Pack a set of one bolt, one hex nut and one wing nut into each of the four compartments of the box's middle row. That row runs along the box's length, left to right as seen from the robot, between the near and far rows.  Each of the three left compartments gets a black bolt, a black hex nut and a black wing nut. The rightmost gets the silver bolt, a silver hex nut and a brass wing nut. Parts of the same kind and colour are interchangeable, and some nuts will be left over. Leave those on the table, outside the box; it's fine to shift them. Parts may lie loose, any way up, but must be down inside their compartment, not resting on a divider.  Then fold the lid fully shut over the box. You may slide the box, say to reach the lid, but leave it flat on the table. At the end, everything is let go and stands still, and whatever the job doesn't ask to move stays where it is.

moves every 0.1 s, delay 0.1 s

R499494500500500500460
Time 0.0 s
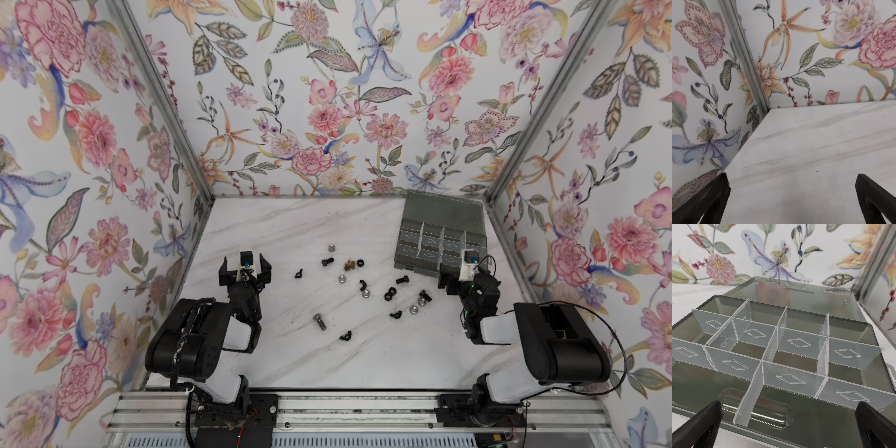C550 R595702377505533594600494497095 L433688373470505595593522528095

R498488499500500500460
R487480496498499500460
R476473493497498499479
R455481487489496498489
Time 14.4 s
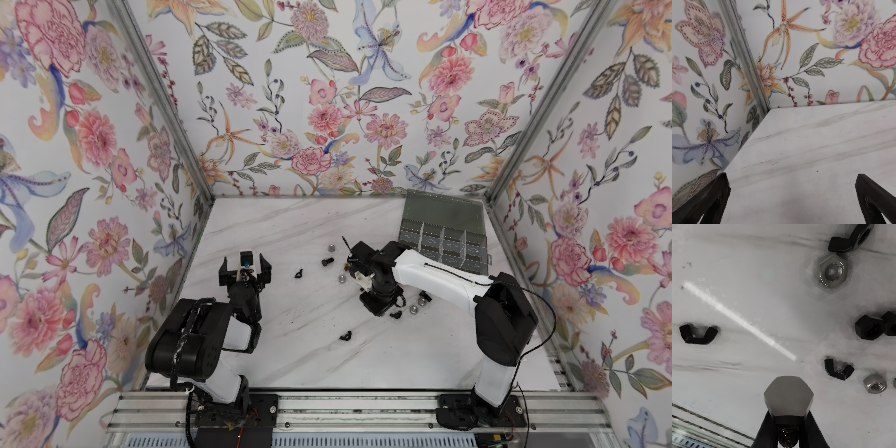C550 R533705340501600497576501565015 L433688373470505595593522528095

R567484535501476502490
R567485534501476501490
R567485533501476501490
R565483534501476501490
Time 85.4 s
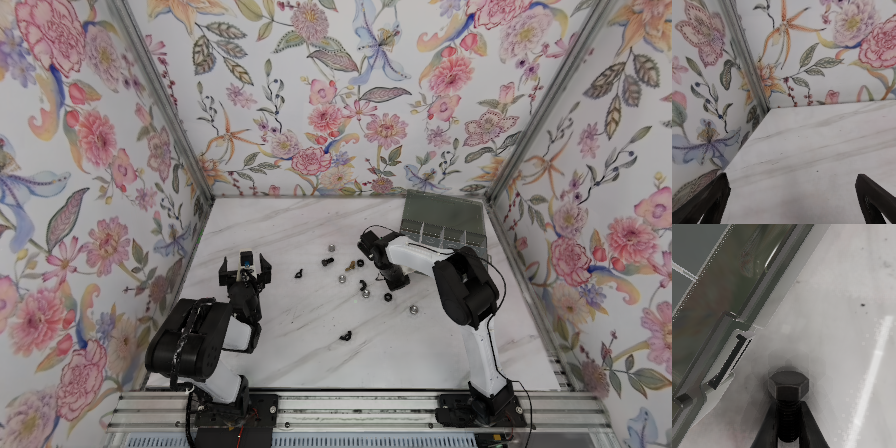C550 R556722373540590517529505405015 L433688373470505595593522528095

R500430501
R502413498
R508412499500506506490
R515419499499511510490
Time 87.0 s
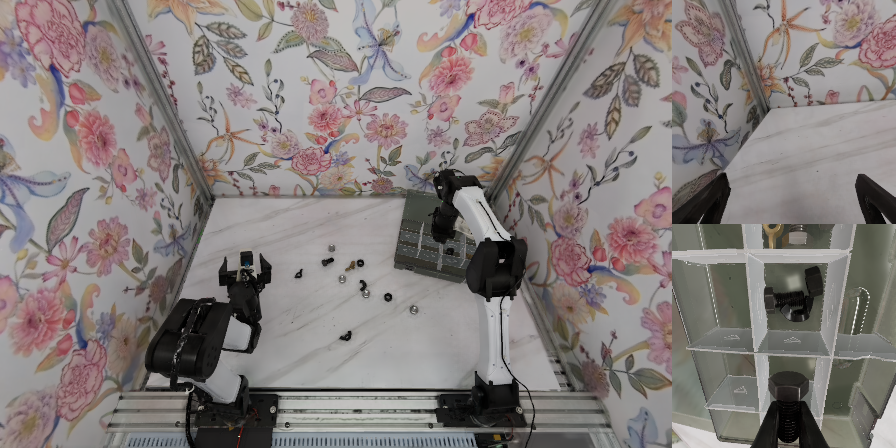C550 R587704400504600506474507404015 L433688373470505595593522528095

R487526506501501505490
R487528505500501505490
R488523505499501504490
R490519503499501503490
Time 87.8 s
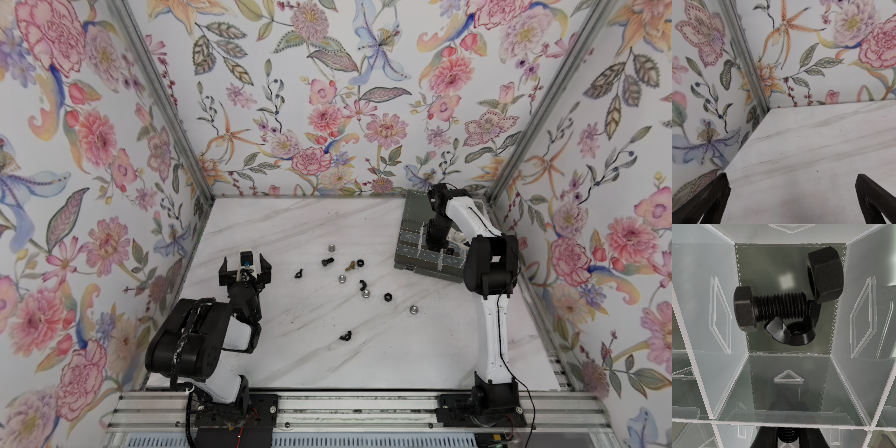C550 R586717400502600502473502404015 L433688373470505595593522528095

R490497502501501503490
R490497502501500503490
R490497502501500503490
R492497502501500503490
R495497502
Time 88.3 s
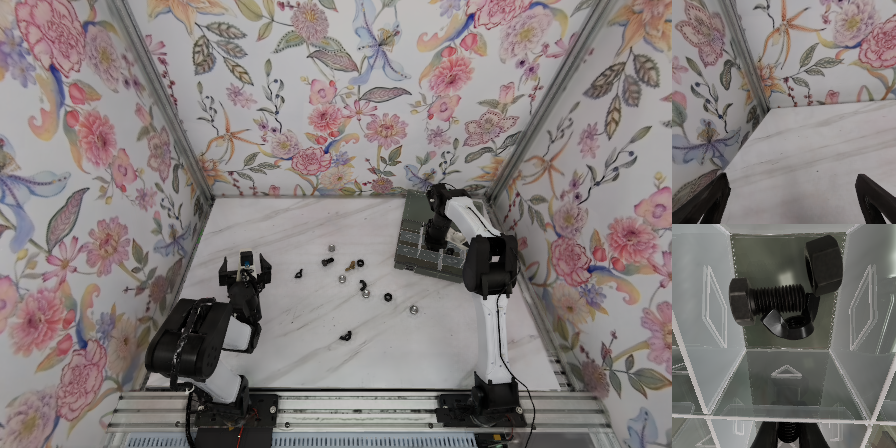C550 R584717400501600502473502404015 L433688373470505595593522528095

R498498502
R499498502
R500499501
hold
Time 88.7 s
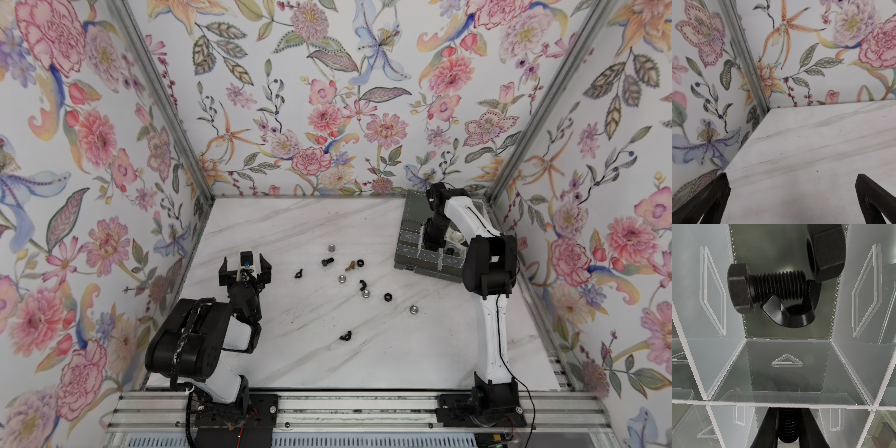C550 R583717400499600503473503404015 L433688373470505595593522528095

hold
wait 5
R501501499500500500514
R501501499500500500509
R501501499500500500507
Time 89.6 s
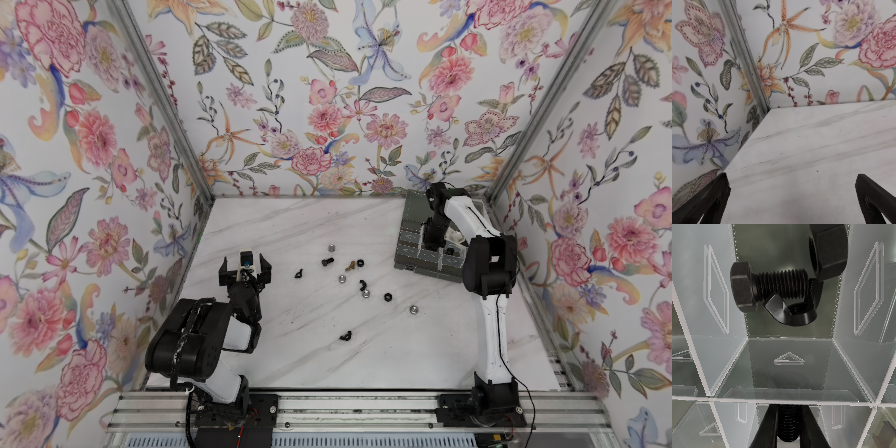C550 R583717401499600503473503404021 L433688373470505595593522528095

hold
hold
hold
R500498500
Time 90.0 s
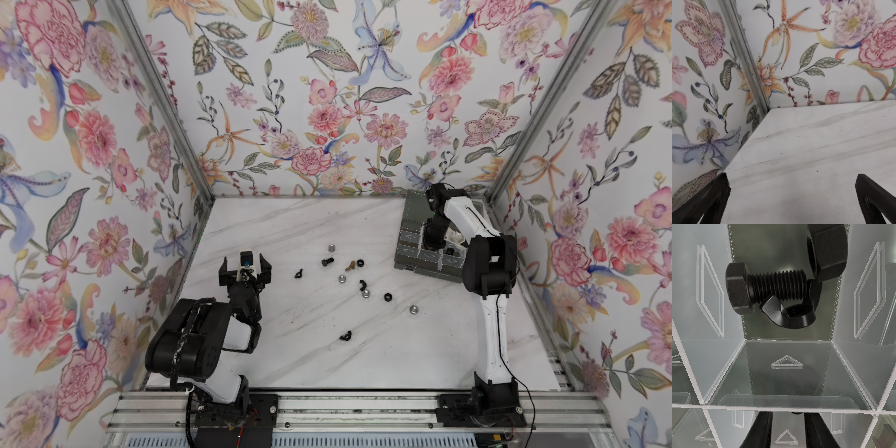C550 R583717400499600503473502404024 L433688373470505595593522528095

R500492500
R500486500
R500470500502500500500
R500454500503500500500
R495448496503494500500
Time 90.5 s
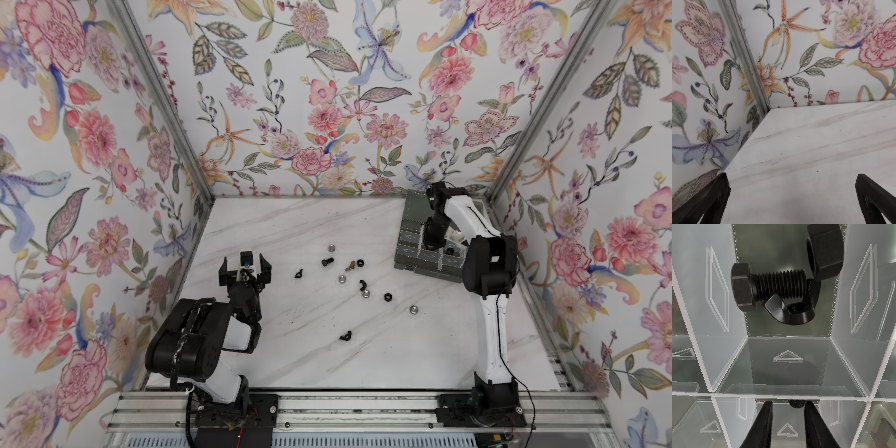C550 R583714401499600504473503404024 L433688373470505595593522528095

R490447490502489500500
R480459481499479499519
R471467476498471498519
R462478472498462498510
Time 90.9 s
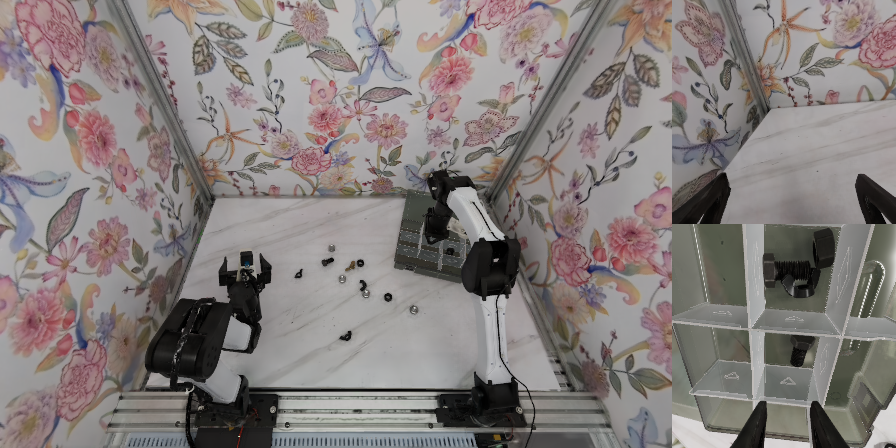C550 R580704400499600506483505402037 L433688373470505595593522528095

R458485471498456498500
R457494470498453498500
R457498475499451498500
R457500477501450499500
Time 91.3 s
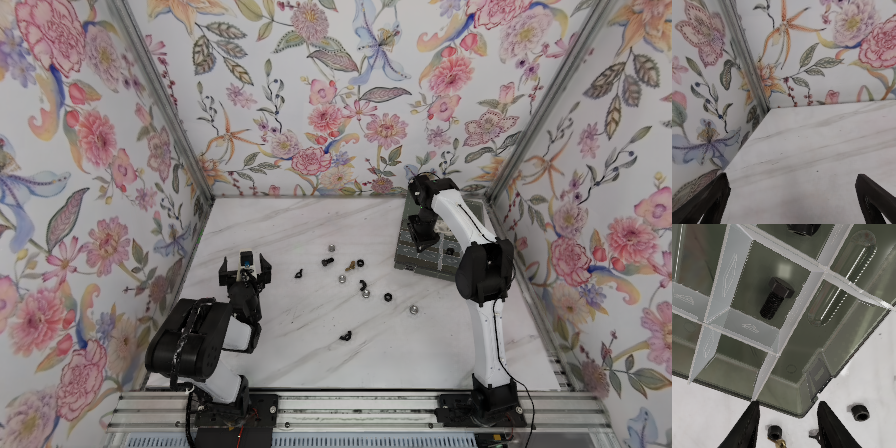C550 R566702391499600500524500403042 L433688373470505595593522528095

R457499480502449500500
R457498481503449501500
R456497483504449501500
R456498482504450502500
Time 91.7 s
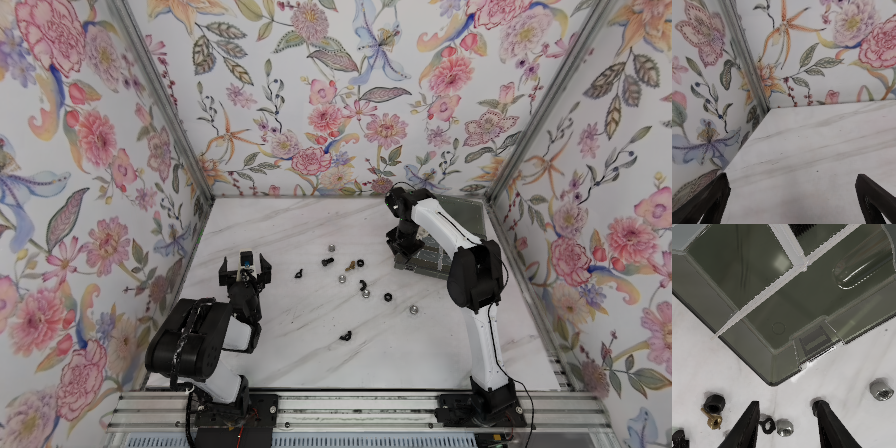C550 R552706383501600496567497426042 L433688373470505595593522528095

R455499481504450502500
R457499482504451502500
R458498483504452502500
R460497484504459502500
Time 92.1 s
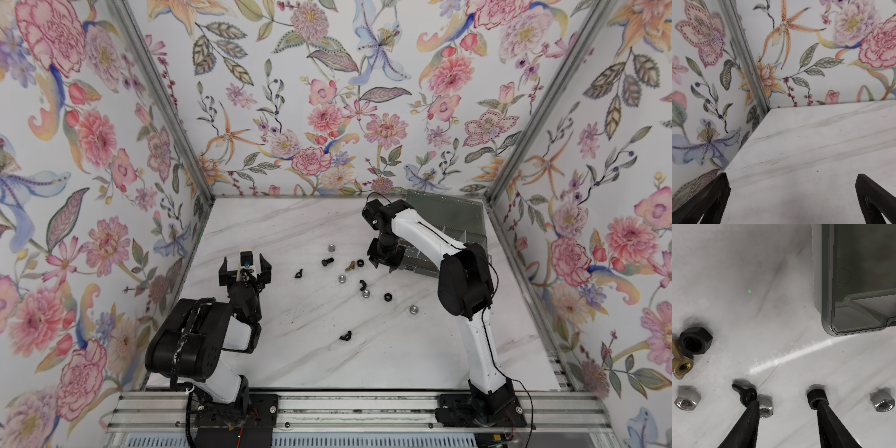C550 R537710375502600496594497466042 L433688373470505595593522528095

R461498484503465502500
R469499488502477502500
R476500492502486501500
R486499498502493501500
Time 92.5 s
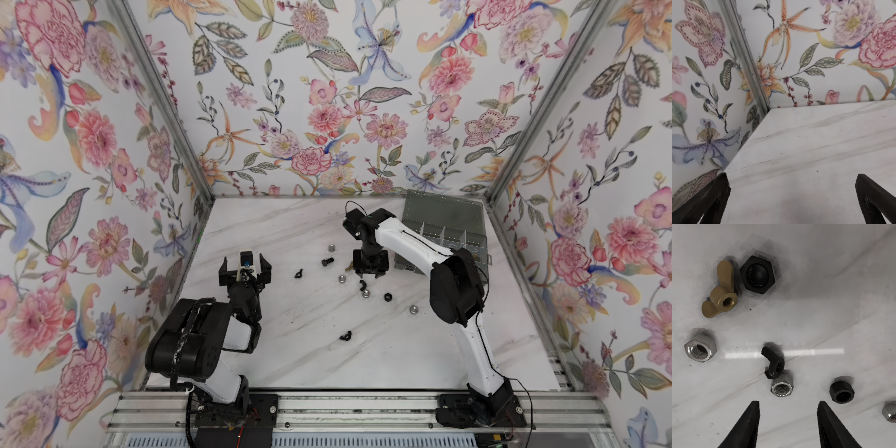C550 R525710369501600497600499498042 L433688373470505595593522528095

R492499502502496501500
R496499505502497501500
R496499505
R496499505
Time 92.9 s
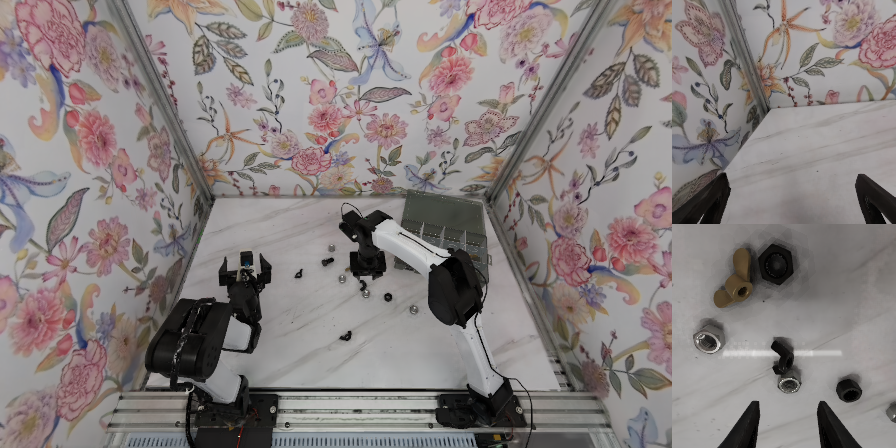C550 R524710368501600498600499502042 L433688373470505595593522528095

R496499504
R496499504
R497500503
R498501502
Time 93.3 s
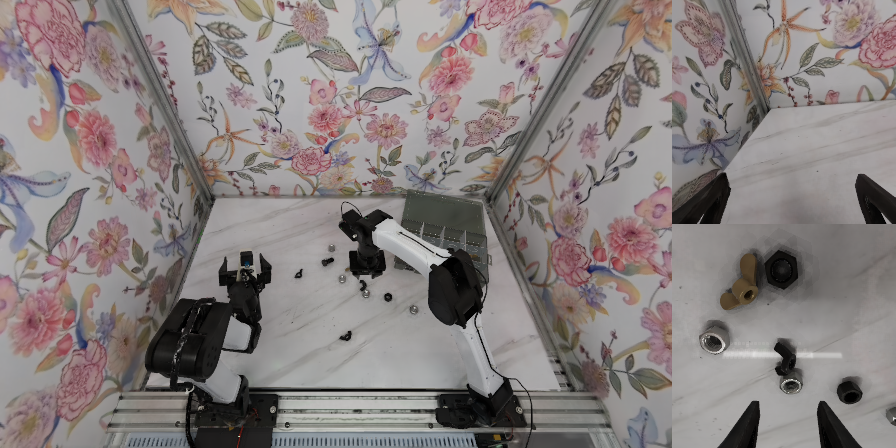C550 R523709369500600499600500503042 L433688373470505595593522528095

R499502500
R500502500
hold
hold
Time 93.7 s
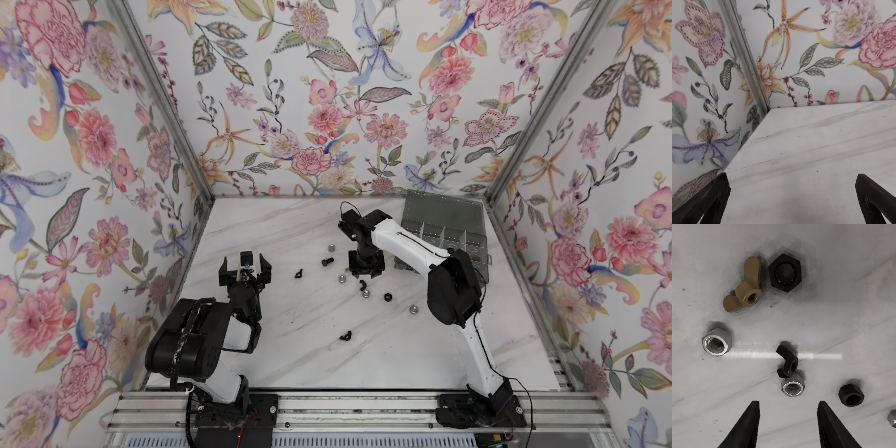C550 R522710369500600499600500503042 L433688373470505595593522528095

hold
R501505501
R500510501
R500522501
R502534500
R503538498
R501534500
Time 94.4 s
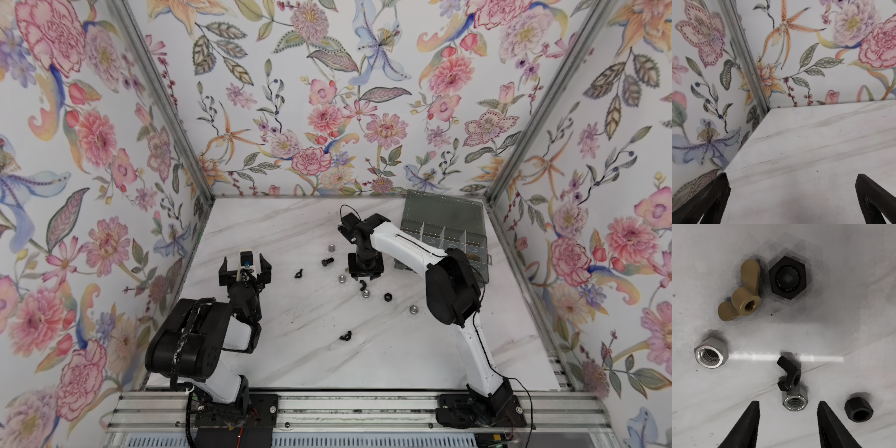C550 R522715370500600499600500504042 L433688373470505595593522528095

R500523502
R500516502
R501510500
R502507499
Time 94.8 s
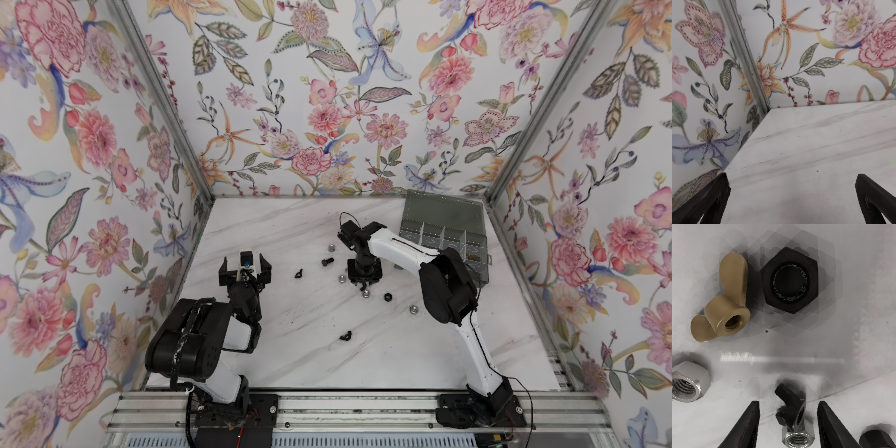C550 R522722370500600499600500504042 L433688373470505595593522528095

R503505498
R503504497
R504505497
R504505496
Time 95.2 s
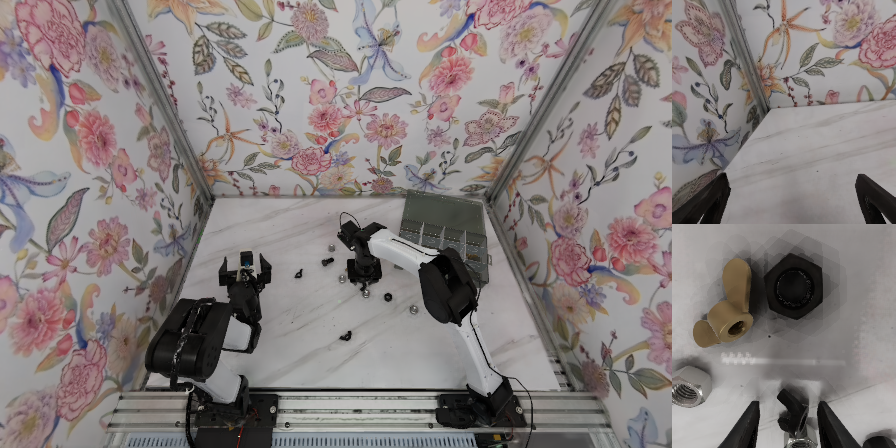C550 R522723371499600500600501504042 L433688373470505595593522528095

R504504497
R503502498
hold
hold
